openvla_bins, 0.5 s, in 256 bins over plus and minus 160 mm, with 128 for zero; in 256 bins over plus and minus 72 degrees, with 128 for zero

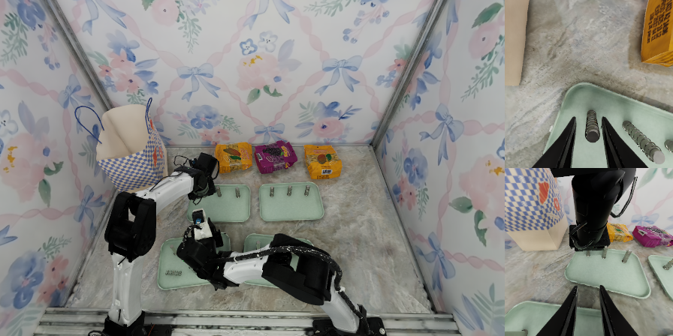R -160 182 853, -20 -54 82, 98 -20 11, 30. L -202 93 1020, -15 23 96, 94 -27 21, 35. Camera 878, -3 -64 -76

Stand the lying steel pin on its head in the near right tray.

130 128 127 127 128 127 85 128 128 128 128 128 128 99
